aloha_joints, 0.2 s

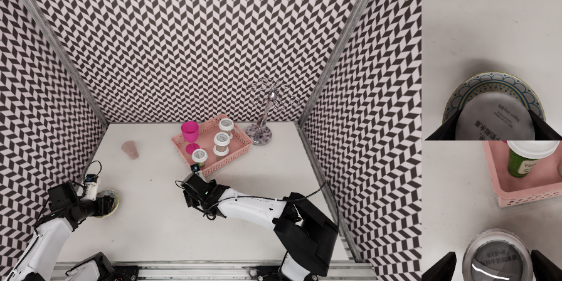R joints 54 98 59 -17 19 26, 287 -1 74, 56 23 -79, 38 -93 0, 84. L joints 27 59 28 -25 15 21, 246 385 68, 59 3 -81, 4 -100 0, 67. Camera -44 -55 793, 64 1 -77, 0 -100 -1
[0.478, 1.034, 0.484, -0.439, 0.254, 0.372, 0.72, 0.945, 1.714, 1.029, -0.299, 0.327, 0.460, 0.90]

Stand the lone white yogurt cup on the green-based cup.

[0.475, 1.048, 0.480, -0.431, 0.255, 0.373, 0.69, 0.934, 1.738, 1.026, -0.285, 0.308, 0.447, 0.85]
